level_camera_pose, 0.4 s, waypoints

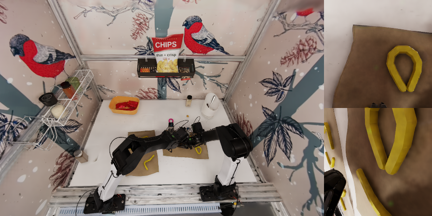R 118 838 416, -82 57 1, 57 82 0, 0. L 72 815 446, -1 82 57, 100 0 1, 0. Camera 858, 1 74 67, 100 -2 0
R530709354418557501557582500000 L518704362499582557600500501000

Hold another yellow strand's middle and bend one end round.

R530710354419559501559581499000 L518706363500583555600500500000
